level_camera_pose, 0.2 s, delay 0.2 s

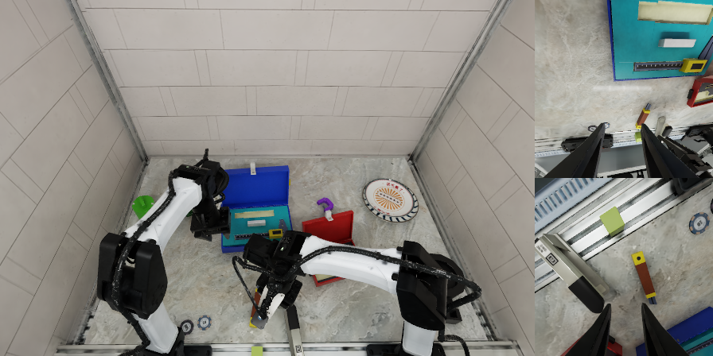R 22 793 249, -15 97 -16, -87 -5 49, 38. L -135 736 410, 15 99 -5, 99 -15 8, 47. Camera 886, 1 76 65, 100 -1 0
R505698312485597484413495549038 L466684352515599495599485508047

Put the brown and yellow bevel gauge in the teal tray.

R513693316474596490430488570038 L476691344509599493600491502048
